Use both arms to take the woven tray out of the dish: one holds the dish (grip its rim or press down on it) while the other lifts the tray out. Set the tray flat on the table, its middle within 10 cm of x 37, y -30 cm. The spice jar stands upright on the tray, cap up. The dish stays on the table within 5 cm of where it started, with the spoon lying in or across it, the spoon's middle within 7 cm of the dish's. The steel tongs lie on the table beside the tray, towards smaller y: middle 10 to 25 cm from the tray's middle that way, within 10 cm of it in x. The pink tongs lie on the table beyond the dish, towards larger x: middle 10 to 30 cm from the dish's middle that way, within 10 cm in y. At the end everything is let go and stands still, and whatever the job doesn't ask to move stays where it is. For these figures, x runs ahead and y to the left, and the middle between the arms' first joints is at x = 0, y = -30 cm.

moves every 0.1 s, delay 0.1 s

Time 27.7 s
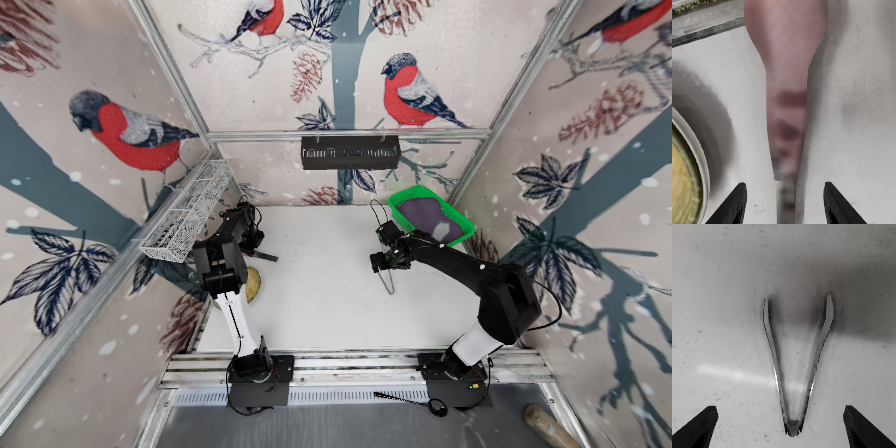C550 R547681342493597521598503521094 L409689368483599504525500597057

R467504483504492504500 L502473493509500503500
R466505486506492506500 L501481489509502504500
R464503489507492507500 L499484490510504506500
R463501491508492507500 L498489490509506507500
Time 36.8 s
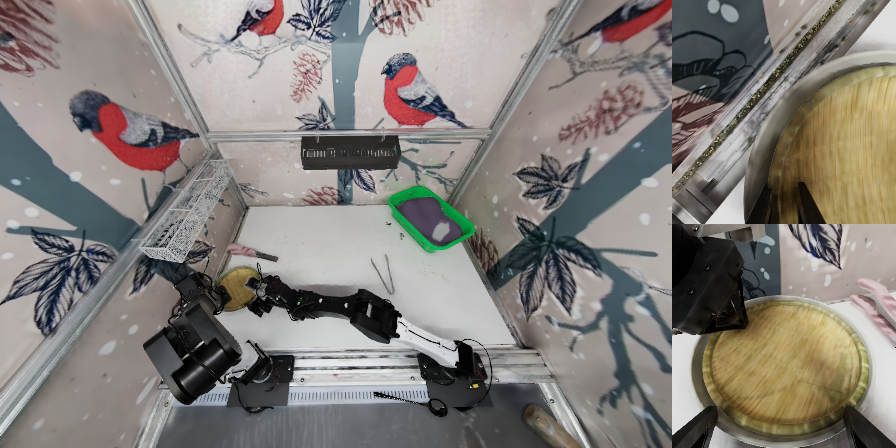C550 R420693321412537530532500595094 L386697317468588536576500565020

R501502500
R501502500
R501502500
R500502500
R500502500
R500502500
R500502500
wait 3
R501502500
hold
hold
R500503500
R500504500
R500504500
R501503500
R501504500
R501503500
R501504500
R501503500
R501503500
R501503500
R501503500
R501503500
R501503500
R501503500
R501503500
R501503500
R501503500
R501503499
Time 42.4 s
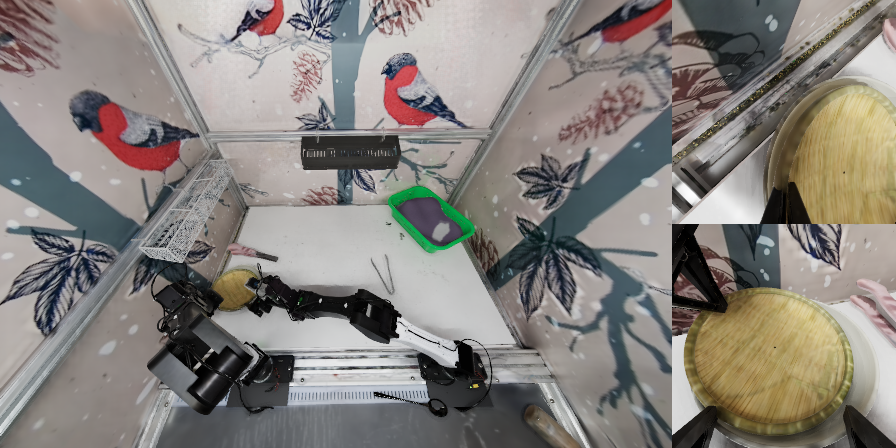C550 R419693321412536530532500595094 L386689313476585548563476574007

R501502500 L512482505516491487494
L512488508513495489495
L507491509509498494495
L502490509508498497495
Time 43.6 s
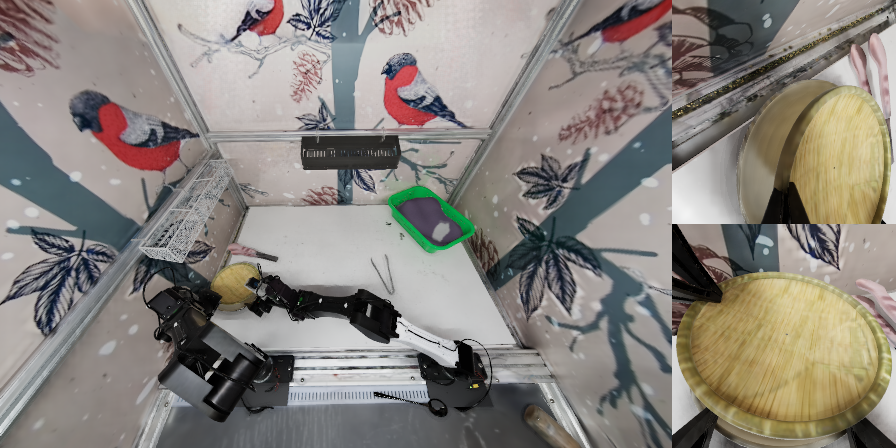C550 R419693321412536530532500595094 L390685314484579559549455575006

L495500498
L496500498
L497501498
L497501498
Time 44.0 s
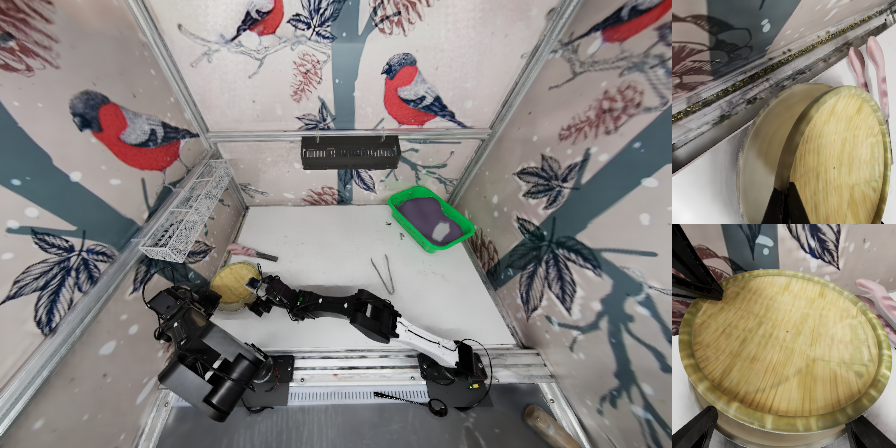C550 R419693321412536530532500595094 L390684314483579559550455574006

L498501498
L498501499
hold
hold
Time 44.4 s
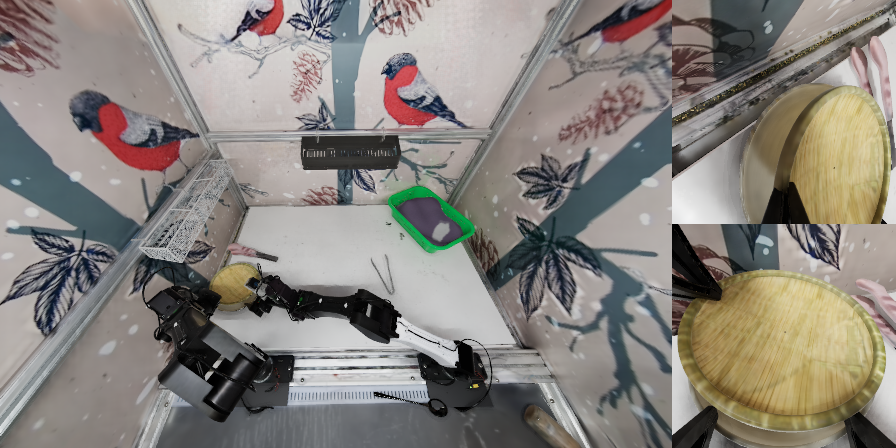C550 R419693321412536530532500595094 L389684314482579558550457575006

hold
R500502499
R500497499 L501497500502500497495
R500492499 L503494500503501494495
R507484497498502499500 L504490501505502492495
R514474495497504498500 L508489503506503490495
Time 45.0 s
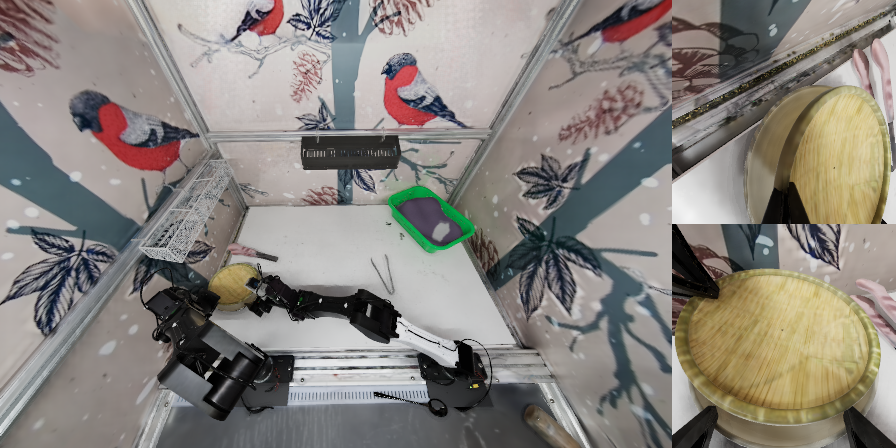C550 R420693321412536530532500595094 L388684313482579558549456575006

R524466492496508498500 L511491503506504490495
R528454492495511499500 L513493502506504490495
R526434491496513505500 L513494502505504490495
R509422493500510511500 L511495502504503492495
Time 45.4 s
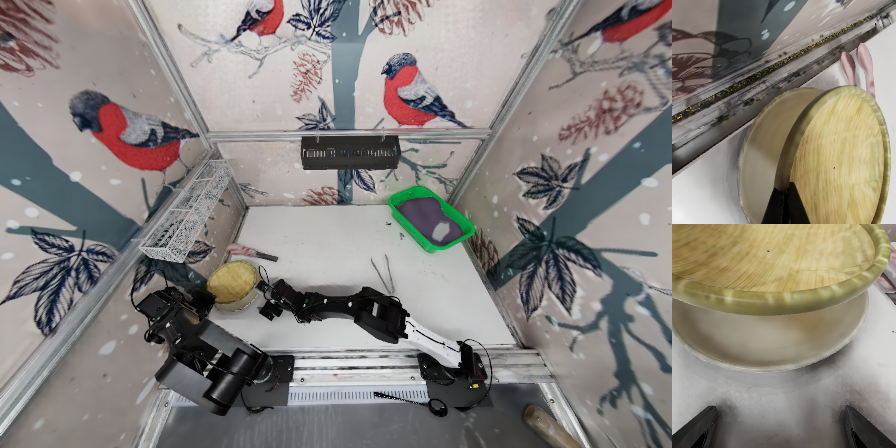C550 R432700319422554533539499592094 L388681314487577562548450572006

R494423497502506516500 L509496502503503493495
R483428502503504519500 L508497502503502495495
R486434503502504518500 L508498501503502495495
R499428498501507516500 L514497504502503496495
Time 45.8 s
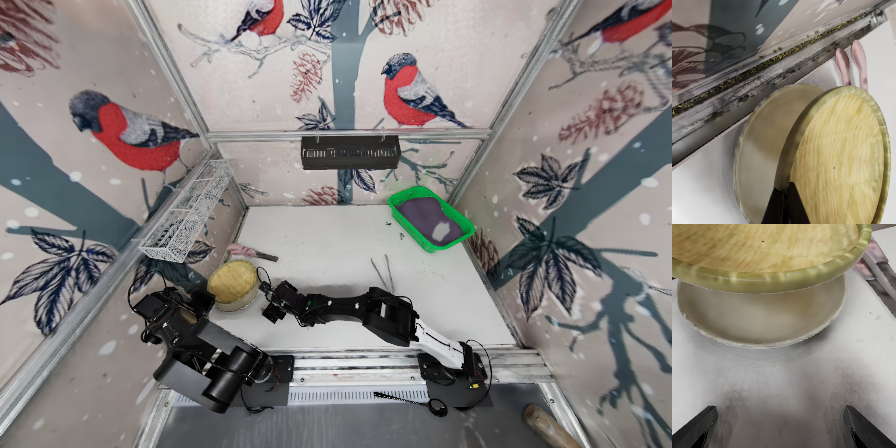C550 R436697317426557536544499590094 L389681314491577563547447571006

R498427498501506517500 L514498504502503496495
R491423498502505519500 L512498503502502497495
R480420501503503522500 L509497503502501497495
R479427501503502521500 L509498502502501498495
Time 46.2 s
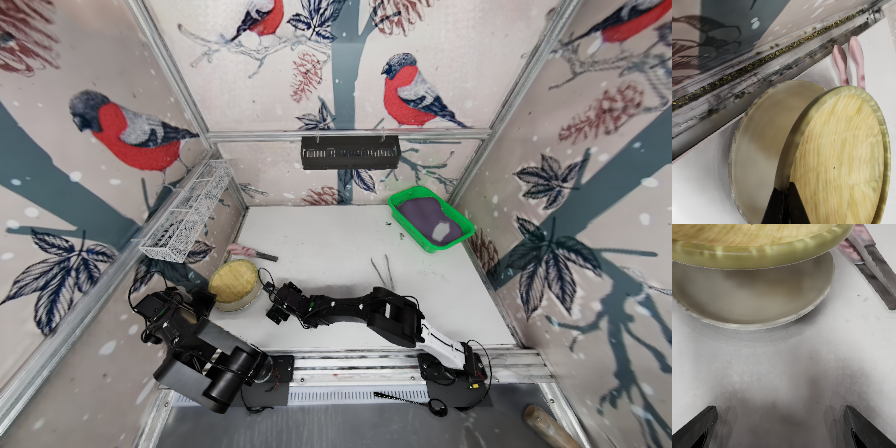C550 R441697316430560539548499588094 L390680314492577564547446570006

R479429501503501520500 L509498502501501497495
R479429501503501520500 L508499502501501497495
R493426497502505518500 L514499504501502497495
R508428494501508514500 L519500506501503498495
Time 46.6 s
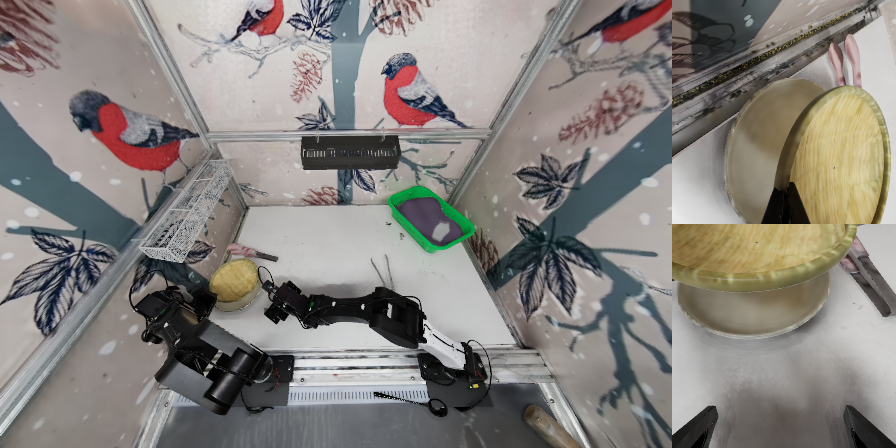C550 R441694316429559539549500587094 L391680315493576564547446569006

R513445494500508511500 L518500505
R523466494498510505500 L519503504500502498495
R531487494496512500500 L519504504499502498495
R540496492495513496500 L522505505499502498495
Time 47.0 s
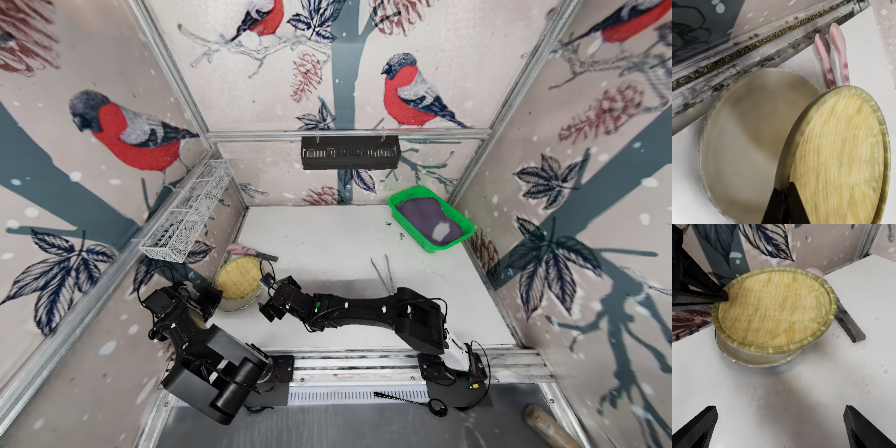C550 R444673313426550546555506583094 L397678317496575566551444566006

R532494493496511497500 L516505503
R532488495496511498500 L515506502498500499495
R536488497496512498500 L514507502497500499495
R545493497495514496500 L517507503497501500495
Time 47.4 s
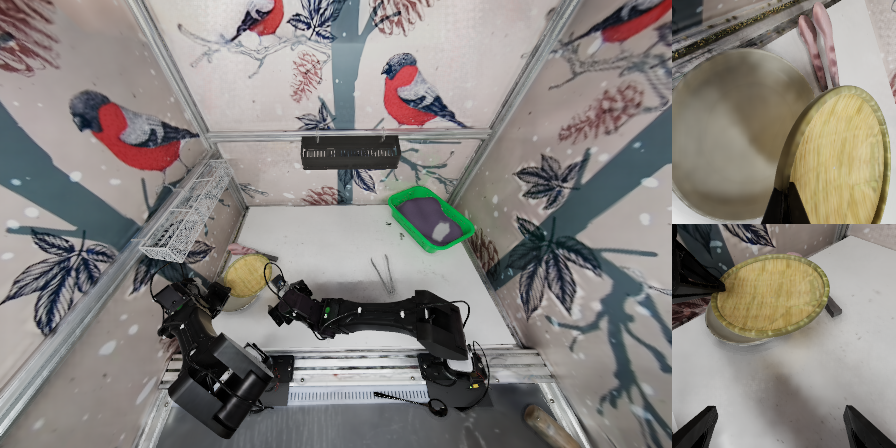C550 R455670310434555550564507577094 L404678320501574567553443563006

R536495498496512497500 L512506501
R536497498496512497500 L511506501497500501495
R539501499495512497500 L512507501497500501495
R547503499495514495500 L516508503498501501495
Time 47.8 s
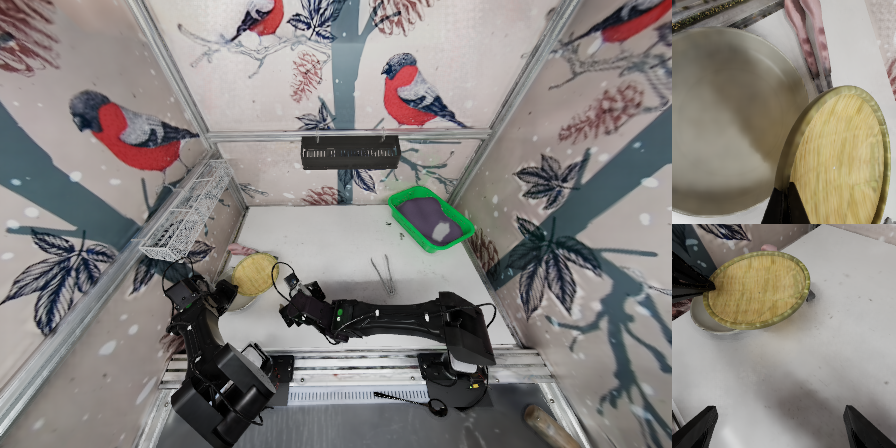C550 R467667308441560555572508569094 L410678321504574567555443561006

R537501501496511497500 L511507501
R536500502496512497500 L509506502498499502495
R540504502496512496500 L509505504498499502495
R547507503495514495500 L513506505498500502495
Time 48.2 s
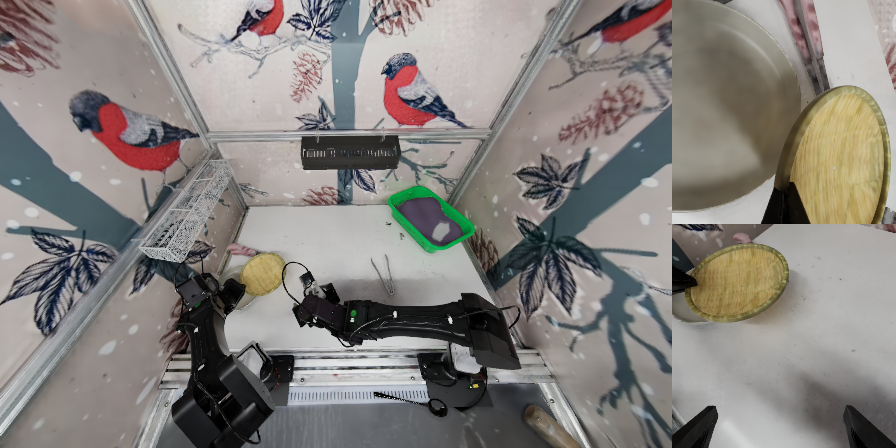C550 R478666307450564558580509560094 L416679323507575566557443559006

R539506503496511495500 L509506503
R539505505496512496500 L507506503499498502495
R541507506496512495500 L508506504499499503495
R549509506495514494500 L512506505499500503495
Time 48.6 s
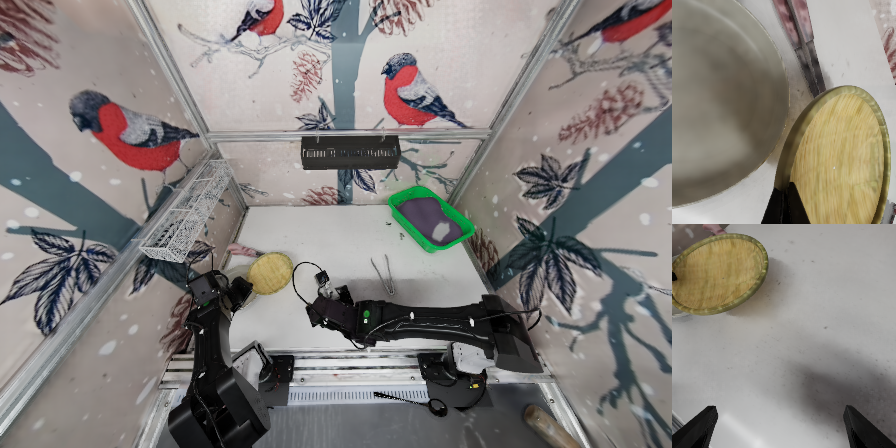C550 R490666306458569559585509551094 L422680324510575565559443557006

R540507507496512495500 L508505504500499503495
R541506507496513495500 L507504505500498503495
R544508506496513495500 L507505506500498503495
R551510506495514494500 L511505507500499503495
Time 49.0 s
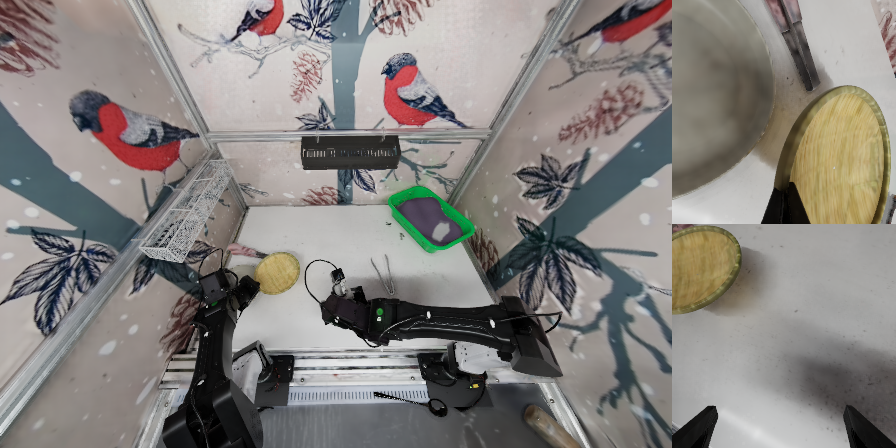C550 R502666307467573559591508541094 L428680325513575564561443555006

R542508506497512495500 L506505505500498503495
R541506506497513495500 L506504506500498503495
R543508506496514495500 L507503507500498503495
R551510506495515494500 L511504508500499503495
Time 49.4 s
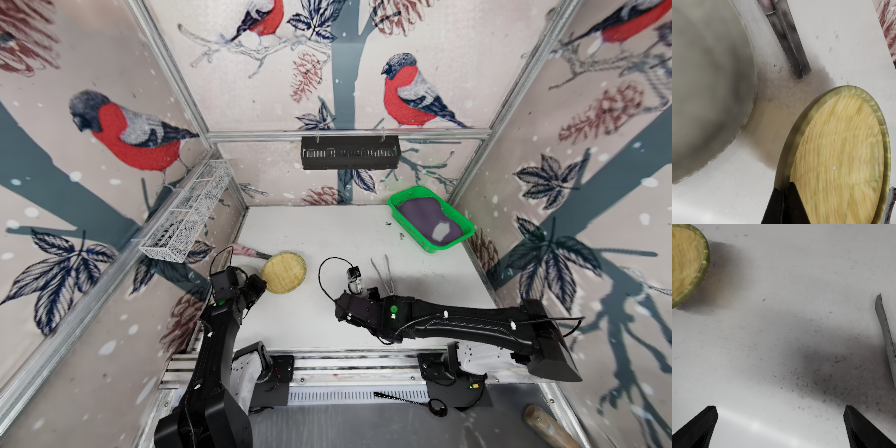C550 R514666307475577559595507530094 L434681327515576563563443553006

R542508506496513495500 L506504507500498503495
R542508504496513495500 L505505507501498503495
R543509504496514496500 L507505508501498503495
R550511504495515495500 L511506508501499503495
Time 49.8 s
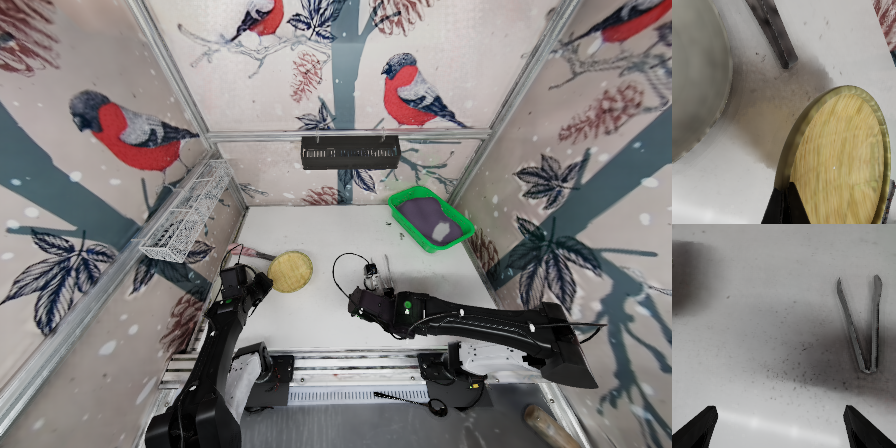C550 R526667309485580558598506517094 L439681328518576563565443550006

R541508503496513496500 L507505508500498503495
R540508502495513496500 L506505508500497503495
R542510502494514497500 L507505509501498503495
R550512503493516496500 L512504511501499503495
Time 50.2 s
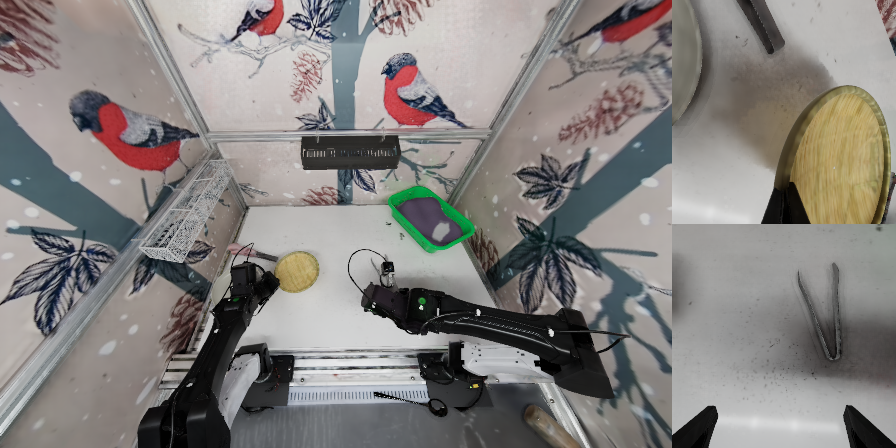C550 R538667310494582557600506503094 L445682329520576561567444548006

R537510500494512497500 L505503510502498503495
R535509499494512498500 L506503510502498503495
R538511499494514498500 L509501512502498503495
R543512500493516498500 L513503512502499503495
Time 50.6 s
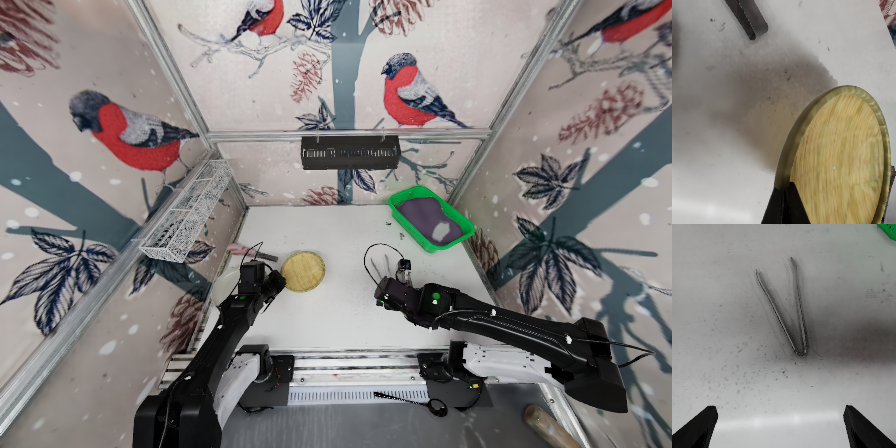C550 R550668312502584554599506488094 L451683331522576560569444545006

R546511500493517499500 L516502514502499503495
R545511500493518499500 L515499517504499503495
R540511499493515499500 L513497518504498503495
R540510498493516500500 L514494520505498502495
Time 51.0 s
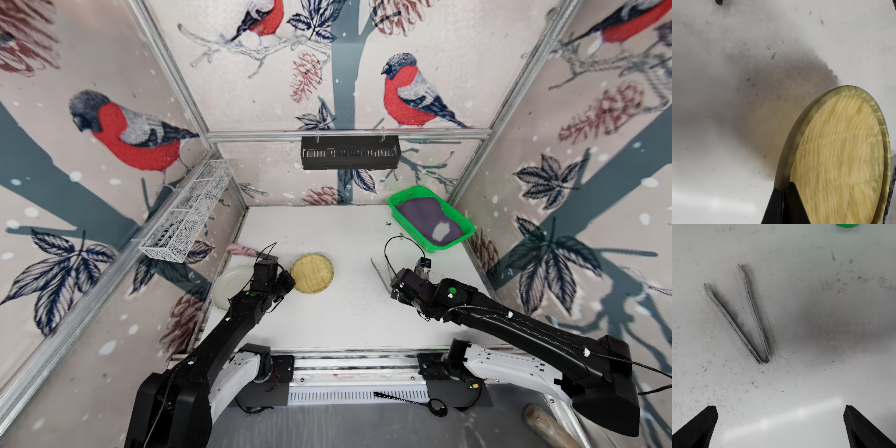C550 R564669313511586550595507468094 L459686331526578556572446543006

R541510496493516500500 L516492522506499502495
R537510496493514500500 L515491521507499502495
R538510493492514500500 L516492521506499502495
R540511492492515500500 L517492522506499502495
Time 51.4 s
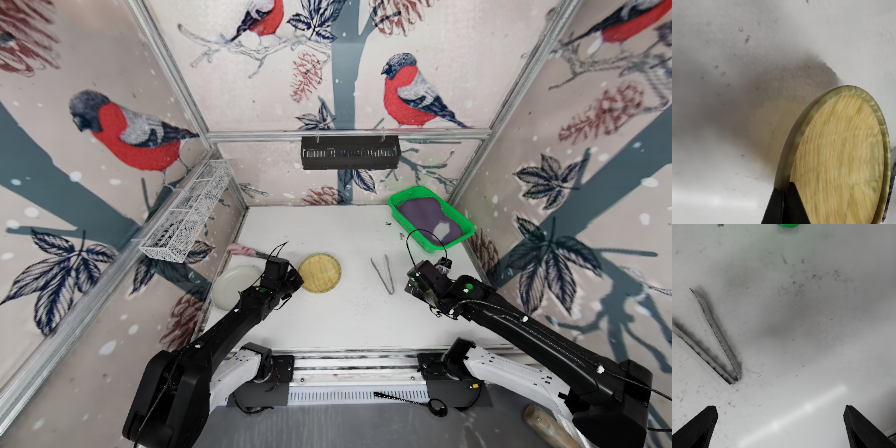C550 R577669314517588545586508450094 L466687333528579555574446540006

R536510491492513500500 L516492522506499502495
R536510489492513501500 L517493522506499501495
R536509487491513501500 L519493521506499501495
R533509488492512501500 L517494520506499501495
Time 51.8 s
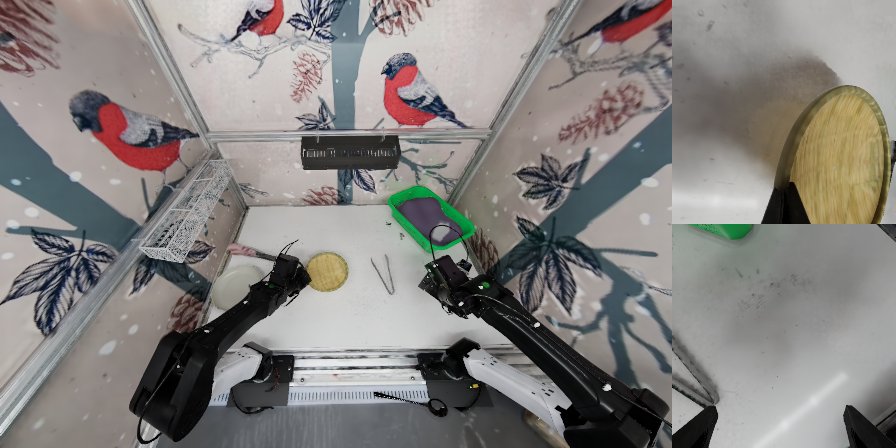C550 R588670313523589539576509436094 L472687335530579554576446537006

R533509485492512502500 L519495521506499501495
R534509483491512502500 L519496522506499501495
R531508483492511502500 L518496521506499501495
R530508481492511503500 L518499521506498501495
